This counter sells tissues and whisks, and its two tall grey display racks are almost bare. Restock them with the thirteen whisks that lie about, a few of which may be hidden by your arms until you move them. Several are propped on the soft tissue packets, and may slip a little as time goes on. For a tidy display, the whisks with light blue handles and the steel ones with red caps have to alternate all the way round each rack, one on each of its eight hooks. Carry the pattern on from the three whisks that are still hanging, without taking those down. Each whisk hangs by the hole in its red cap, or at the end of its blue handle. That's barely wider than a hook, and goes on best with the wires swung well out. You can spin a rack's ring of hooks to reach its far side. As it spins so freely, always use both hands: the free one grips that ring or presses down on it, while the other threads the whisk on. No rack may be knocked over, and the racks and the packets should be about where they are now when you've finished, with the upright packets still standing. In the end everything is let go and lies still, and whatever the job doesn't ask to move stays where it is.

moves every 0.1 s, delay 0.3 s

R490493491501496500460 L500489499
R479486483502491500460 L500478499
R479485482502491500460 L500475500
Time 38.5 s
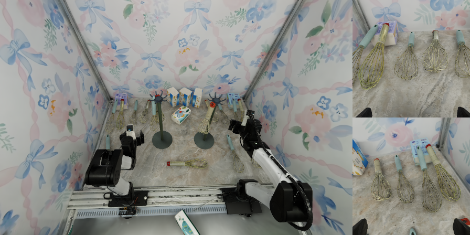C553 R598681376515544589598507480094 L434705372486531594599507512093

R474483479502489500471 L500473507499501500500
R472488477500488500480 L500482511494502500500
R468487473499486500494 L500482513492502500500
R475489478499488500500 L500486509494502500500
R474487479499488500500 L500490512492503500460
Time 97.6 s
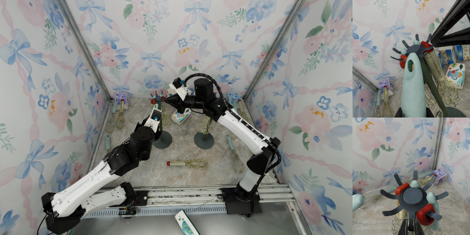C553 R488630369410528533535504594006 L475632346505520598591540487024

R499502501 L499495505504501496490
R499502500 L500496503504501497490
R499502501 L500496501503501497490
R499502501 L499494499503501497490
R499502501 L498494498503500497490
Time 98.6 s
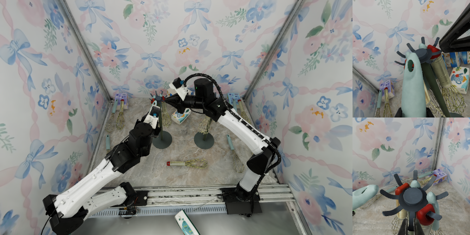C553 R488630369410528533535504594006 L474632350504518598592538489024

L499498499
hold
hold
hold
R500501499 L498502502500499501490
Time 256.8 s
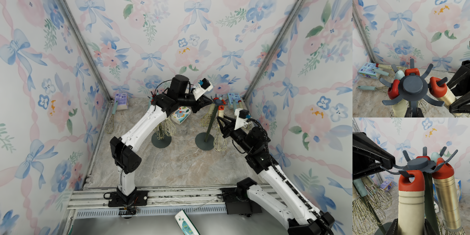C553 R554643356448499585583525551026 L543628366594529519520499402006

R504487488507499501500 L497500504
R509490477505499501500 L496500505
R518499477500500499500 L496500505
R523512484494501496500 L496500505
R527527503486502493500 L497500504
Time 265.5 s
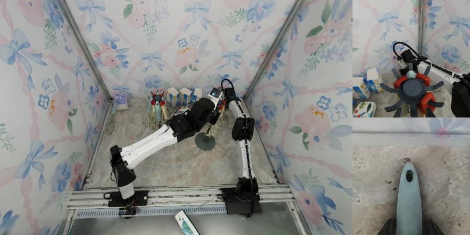C553 R594729450498582558600500504039 L547626360559528576579501439026

hold
hold
hold
hold
hold
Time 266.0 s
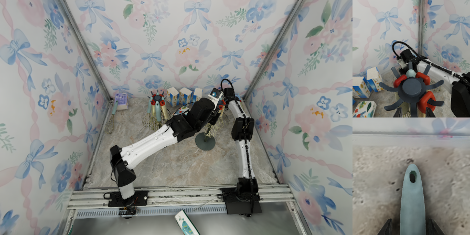C553 R593729450497581558600500505039 L547626360559528576579501438026

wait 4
R501500500500500500460 L500500500500500500474
R501500500500500500460 L500500500500500500474
R501501499500500500476 L500500500500500500491
R501500500500500500476
R501501499500500500476
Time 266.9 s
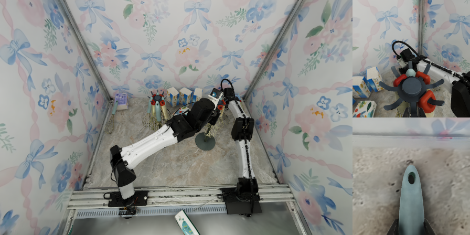C553 R593729451498581559600500505024 L547627360559528576579501438008

hold
R501486500502500500490
R501470501504500500490 L499501500
R501467501505500500490
R500456493504500500490
R500443485503500500490
R500431480
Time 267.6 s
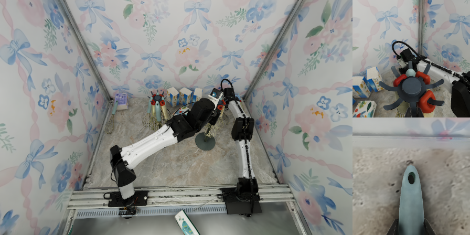C553 R593729451498581559600500505024 L547627360559528576579502438006

R500432486505500500490
R500434483505499500490
R500440478504499500490
R499446469501498500490
R499451476502498500490
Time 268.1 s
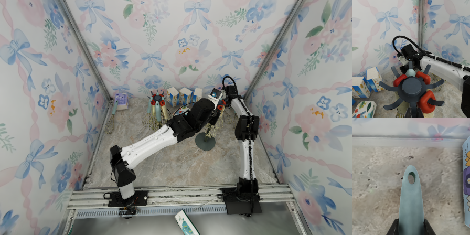C553 R593717446498581559600500505024 L547627360559528576579502438006

R497447475505496501490
R496447471507494502490
R495447465507492503490
R496448476509493502490
R497445479513492502490
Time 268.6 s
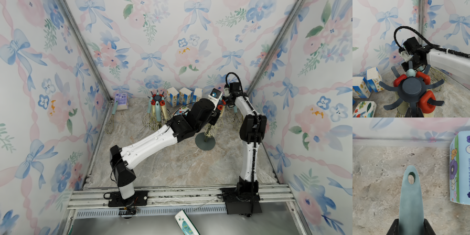C553 R592706438497581559600500505024 L547627360559528576579501438006

R498448475514491503490
R496450467514489503490
R497452475513490503490
R496448477515490503490
R494449475516489503490
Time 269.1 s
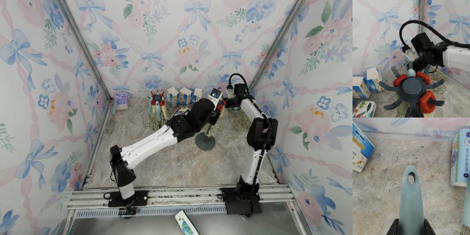C553 R590696425489579561599503513024 L547627360559528576579501438006

R493452466515488503490
R494456473513489503490
R493453474514489503490
R492453472515488503490
R492456463514488504490
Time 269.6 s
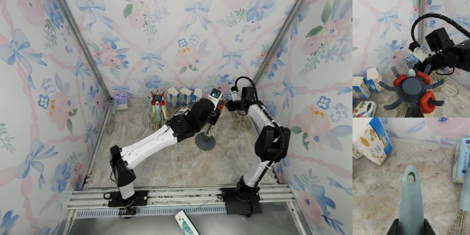C553 R589684412478571567597507524024 L547627360559528576579501438006

R493459469513489503490
R492456470514489503490
R491457468514488503490
R490459462513487503490
R491463467511489503490
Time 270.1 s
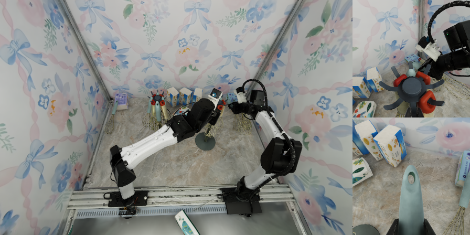C553 R588674402469562572594508534024 L547627360559528576579501438006

R490463466511488503490
R489466462510488503490
R489467456510487504490
R489471462509489503490
R488469461509488503490
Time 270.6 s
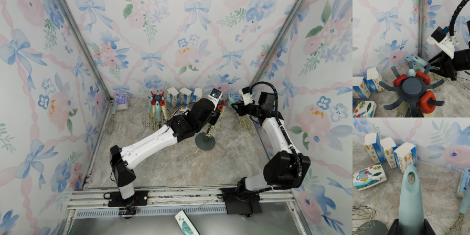C553 R587661392458550576589506545024 L547627360559528576579501438006

R487470460509487504490
R488469455509486504490
R488474461508488504490
R485472459508487504490
R484472458509487504490
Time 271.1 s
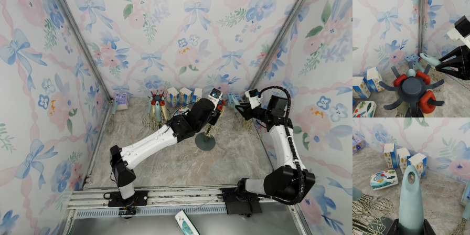C553 R586652382450541576584504554024 L547627360559528576579502438006

R485470454509486505490
R486474460508488504490
R480476461508487504490
R476478464508488504490
R475478465508489503490
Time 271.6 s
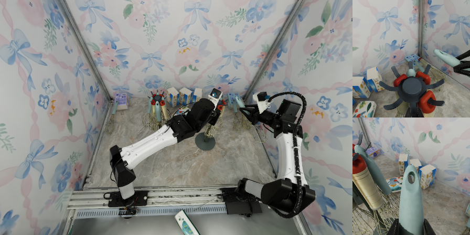C553 R585641368439529574577501563024 L547627360559528576579502438006

R478480468507490503490
R482486474505492503490
R483495483502494503490
R484500489501495503490
R484501492501496502490
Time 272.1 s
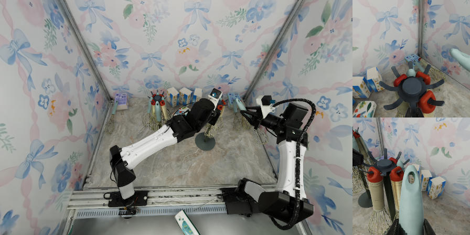C553 R579633359431521569570496571024 L547627360559528576579502438006

R485499494
R487498495
R488498496
R489499496
R493498496
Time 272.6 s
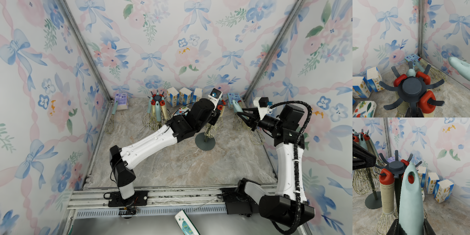C553 R575634357427519566567498574024 L547627360559528576579501438006

R496497495
R498496494
R497497493
R496497493
R496497493
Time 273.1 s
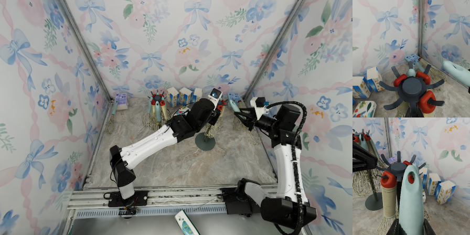C553 R572635358427519566567497574024 L547627360559528576579501438006

R497497494
R498498496
hold
hold
hold
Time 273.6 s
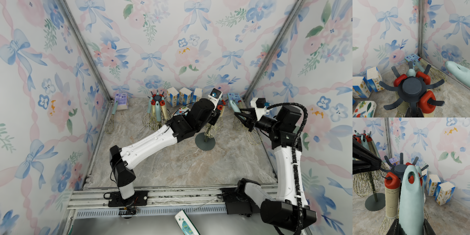C553 R572634356428518567567496574024 L547627360559528576579501438006

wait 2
R497501498
R495501496500499500490
R495501496
R498500498500499500490
R498502501499499500490
R498504503498499500490
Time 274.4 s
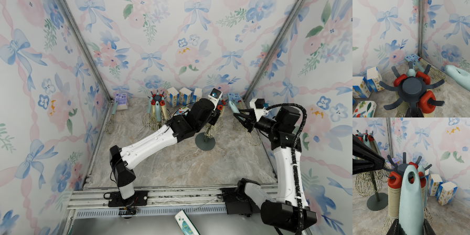C553 R571634356427518566566497575024 L547627360559528576579501438006

R496507504497498501490
R496508505496498501490
R497508505496498501490
R497508505497498500490
R497508504497498500490
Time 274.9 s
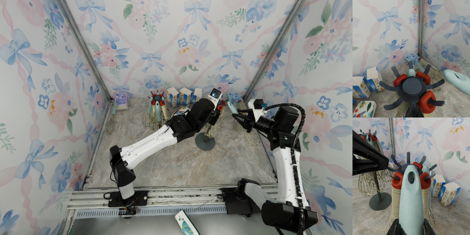C553 R569635355425519564565498576024 L547627360559528576579501438006

R496510505496498501490
R497510504496498501490
R498509503496499500490
R498510503495499501490 L502500500
R499510503495499501490 L502500500
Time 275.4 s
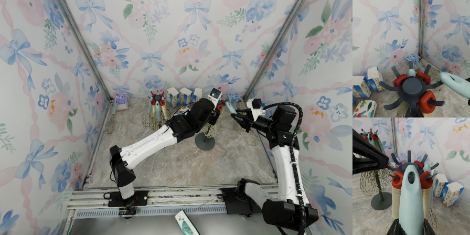C553 R568636356424519562563498578024 L547627360558528576579501439006

R499510502495499501490 L502500500
R498509502495499501490 L502500500
R498508501496499500490 L502500500
R498508501496499500490 L502500500
R499507500496500500490 L503500499
R499507500496500500490 L503500499
R499507499496500501490 L503500499
R499507499496500500490 L503500499
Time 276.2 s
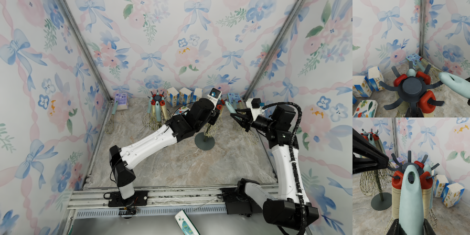C553 R568636357423519562562498578024 L546627361558528576580501439006

R500506500497500500490 L503500499
R500506500497500500490 L503500499
R500506500497500501490 L503500499
R500506499497500501490 L503500499
R500506500496500501490 L503500499
R500506500497500501490 L503500499
R500506499497500501490 L503500499
R500506500497500501490 L503500499
R500506500497500501490 L503500499
R503501498499502500490 L503500499
R507496496501504500490 L502500499
R512492497502505499490 L502500499
R517489499503507499490 L502500499
R513489497503506499490 L502500499
R508485496506504498490
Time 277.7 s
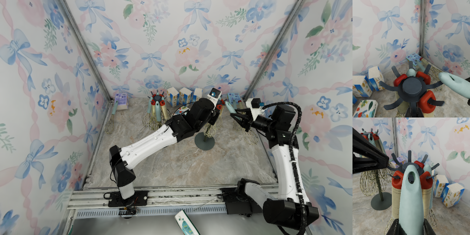C553 R568636357423519562562498578024 L546627361558529576580502439006

R506481496509504498490
R507479497511504497490 L498500501
R507478498511503497490 L497500502
R506478498511503497490 L497500502
R506479498511503497490 L497500502
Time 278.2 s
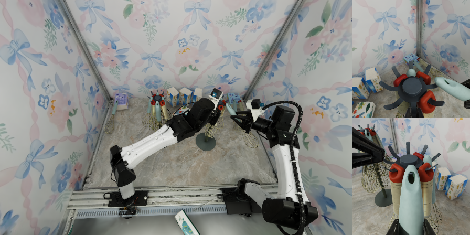C553 R569639356425523562564505577024 L548627360560528575578501437006

R506478499511503498490 L496500502
R506479499511502498490 L497500502
R504482500510502498490 L497500502
R502486501507500499490 L497500502
R500490501505500499490 L497500502
R500494501 L497500502
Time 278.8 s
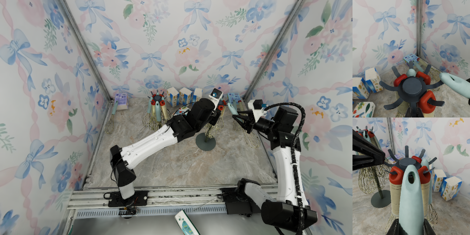C553 R570637355427521565566501575024 L548627360560528575578501437006

R499497500 L497500502
L497500502
L497500502
L497500502
R499503498 L497500502
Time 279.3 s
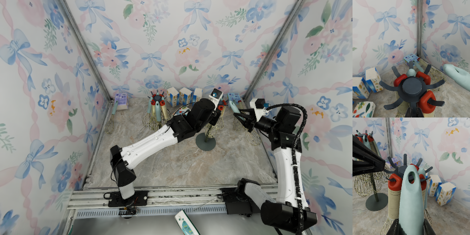C553 R571634356427518566567495574024 L548627360560528575578501438006

R498505496499499500490 L498500501
R498506497498499501490 L498500501
R498509499497499501490 L498500501
R496512501496498501490 L498500501
R495515502495497502490
R496516503494497502490
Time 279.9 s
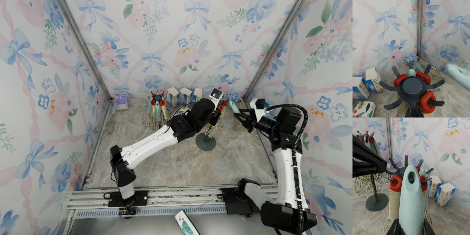C553 R571633355427517567567495574024 L548627360560528575578501438006

R494518505493496502490
R493519505493496502490
R493519504493496502490
R495516502494497501490
R496515501495498501490
R496514501495498501490
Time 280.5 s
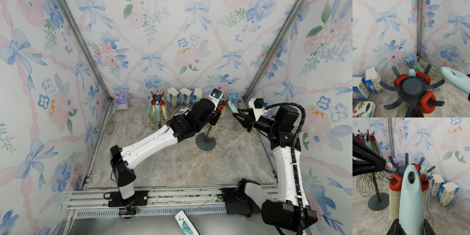C553 R570635356426519564565497576024 L548627360560528575578501438006

R497513500496498501490
R497513500496498501490
R497513500496499501490
R498511500496499501490
R498507500
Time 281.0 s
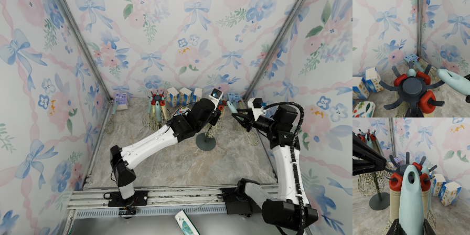C553 R569636357425519564564498576024 L548627360560528575578501438006

R500503501
R500502500
hold
hold
hold
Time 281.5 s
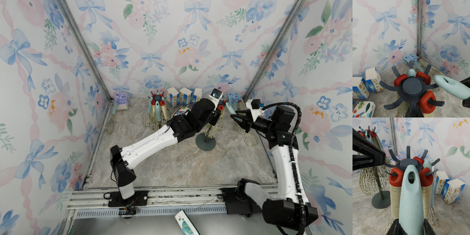C553 R568638357424520562564501577024 L548627360560528575578501438006

hold
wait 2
R498502502506501503490
R496505504512502506490
R494504506517503511490
R494501508519504515490
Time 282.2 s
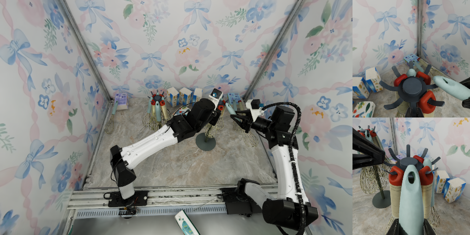C553 R568639357424521562564502577024 L548627360560528575578501438006

R493500510517503519490
R493500510516502522490
R492496508516501522490
R493496507515501522490
R497493504511501516516
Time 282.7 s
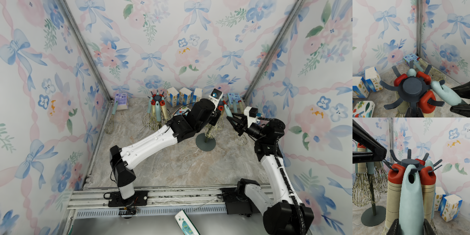C553 R565643358425496566566495575024 L548627359560528575578501437006

R500491501506501511516
R502492500503501506514
R504487499504503504500
R504489500503503504500
R504492502502503503500
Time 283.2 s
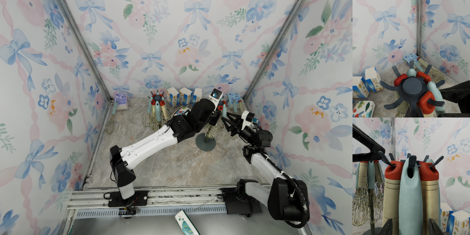C553 R562647361426476562565499576039 L548627359560528575578501438006

R515494492501503503500 L499500503
R526496482501503502500 L497500504500499500496
R525498481 L497500504
R527504489496502498500 L496500506500498500496
R528511499489502495500 L494500508
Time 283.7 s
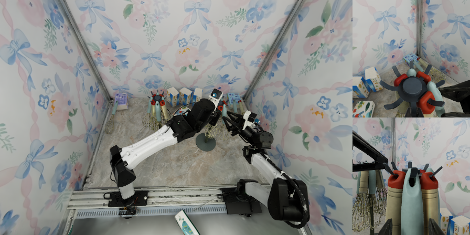C553 R564644360428472563566499575039 L548627359560528575578501438006

R525514503488502495500 L494500508
R521517514485503495500 L494500508
R517518523483504493500 L494500508
R515517524484505494500 L494500508
R519523528482508493500 L495501506
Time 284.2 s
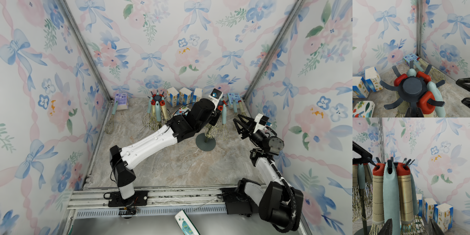C553 R577646358433477571572503569039 L548627359560529575578501437006

R522531532479509493500 L497501504
R521527529482509494500 L499501501
R523527530481510493500 L500501500501499501514
R524528530480511492500 L500501500501499501509
R521522525484509493500 L500500500501499501506
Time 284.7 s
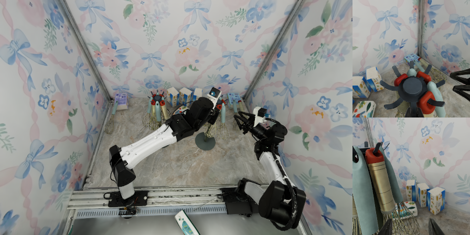C553 R581651367437495577577509564039 L547626361559529575578500438006

R522524526483510493500 L505487497504501497500
R522527526481510492500 L507481496505502495500
R519520523484508493500 L508480496505502494500
R518521524484508492500 L507481497505502494500
R519523525482508492500 L506483497504502495500
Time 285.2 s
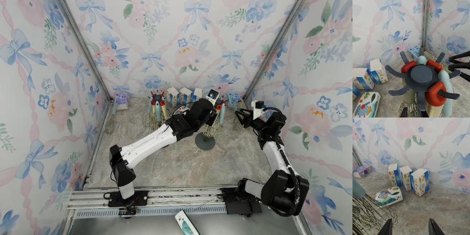C553 R589658379448516584585515550039 L544632362555535576580502440014

R516519522485507493500 L505484498504502496500
R518521524483508493500 L504485499504501496500
R518523524482508492500 L503486500503501496500
R516517521485506493500 L502487500502500496500
R518520522484507493500 L503494498501501498500
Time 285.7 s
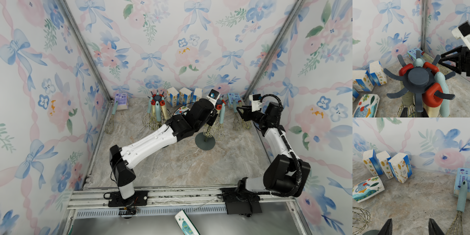C553 R597666390461537584592516536039 L545631361556533576580503440014

R519523522482508493500 L504509495498501502500
R516518520484507494500 L504517495497501505500
R517521521483507493500 L505520494497502506500
R519523521481508493500 L505521495496502506500
R516518519484507494500 L504522496496501507500
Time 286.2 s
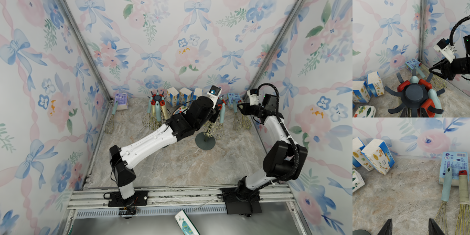C553 R603671400472554580596515524039 L547623362559524577579499439014

R517522519482507494500 L506523495496502507500
R518526518479508494500 L507524495496502507500
R515521516482507495500 L506522496496501507500
R515528515482507496500 L506521496496501506500
R514534512481508496500 L506519496497501506500
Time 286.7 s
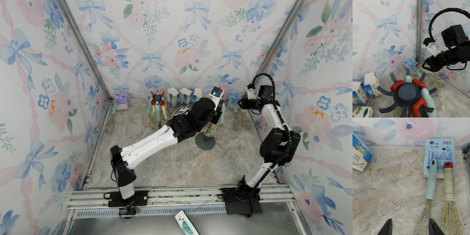C553 R610678412487571570599508510039 L549623359561524576578499438014

R515533516482508496500 L506518497497501506500
R511539512485506498500 L506517498497501506500
R506542504487504499500 L506516499497501506500
R504539500490502500500 L504517499497501506500
R503530504493501501500 L503518498497501506500
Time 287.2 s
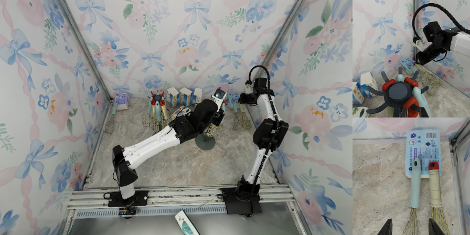C553 R617686424500581558600501499039 L552624358562524575577500436014

R501523506496500501500 L503520498496501506500
R500518506 L504519498497501506505
R499516504 L504518498497501506505
R499515505 L504517499497501506500
R498518504 L504516499497501505500
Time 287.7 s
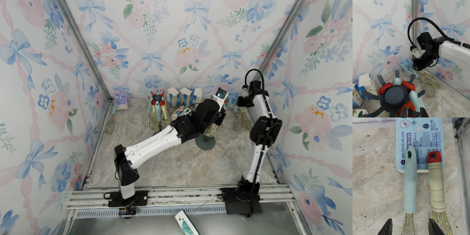C553 R619698426503587550600499495039 L553624358563524574577499436015

R498521503 L503516499497501506500
R498523502497499502500 L503517498497501506500
R498523502497499502500 L504518498497501506500
R497520501497499502500 L503519498496501506500
R497517500497499502500 L502519499496500506500
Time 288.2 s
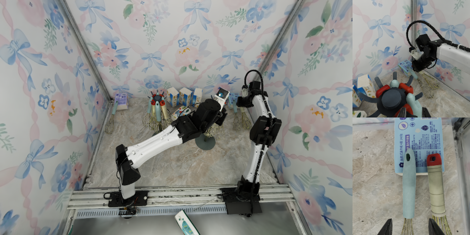C553 R619700427504586551600499495039 L554623358563523574576499435018

R497515500497499502500 L501519499497500506500
R497514499497499501500 L500519499496500506500
R497514499497499501500 L500519499496500506500
R497513499498498502500 L500519499496500506500
R497512499498498502500 L500517500497500506500
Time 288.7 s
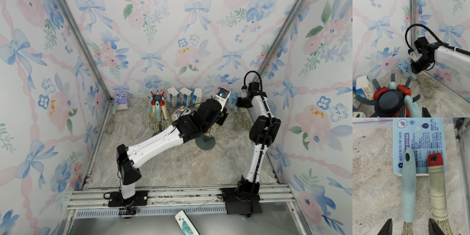C553 R619702428504586551600499494039 L555623358563523574576499435018

R498509499 L500513500498500504500
R499504500 L499508500
L499504500
R499498500 L499503500
R500498500
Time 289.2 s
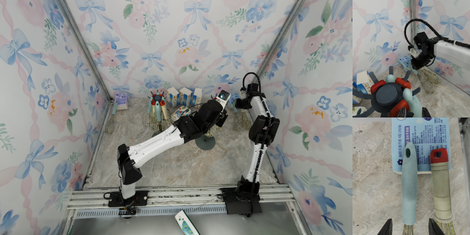C553 R619705427503587549600499495039 L555627358562527573576501435018

R501498500
R501498500 L500498499
R501498499 L499497499
R501498500 L499497499
R501498500 L499497499
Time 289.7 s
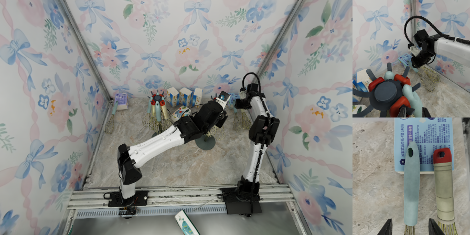C553 R618706427502587549600500496039 L555628358562529573576502435018

R501497500 L499495499
R501498500 L499494499
R500498500 L499494499
R500503504505502498500 L496487497501500497500
R500509509509503497500 L492480496502500496500
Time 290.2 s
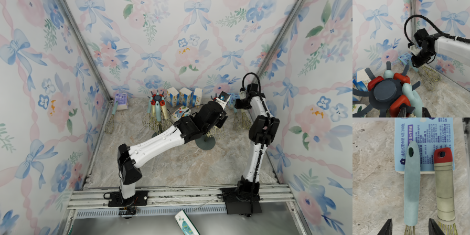C553 R618706427502587549600500496039 L555629358562529573576502435018

R502514513513504496500 L490475494502500495500
R503503522518504495500 L488472494503500494500
R503485525519503495500 L489475494502500495500
R503475527518503495500 L486481499502499496508
R503473524514502496500 L484487502501498498508
R502479519511502497500 L482490505501498498500
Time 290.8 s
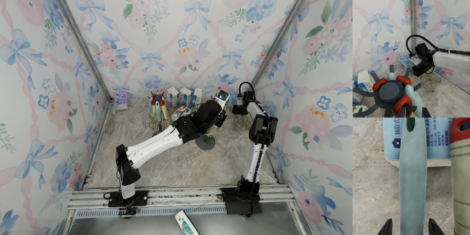C553 R618720426502587549600500495039 L554626357562527573576501435018

R501484513507502498500 L485492504
R500488510506502498500 L484494507500497499500
R500492509504502499500 L486493507501497499500
R500495509504502499500 L485494507500497499500
R500497508503502499500 L484494507500497499500
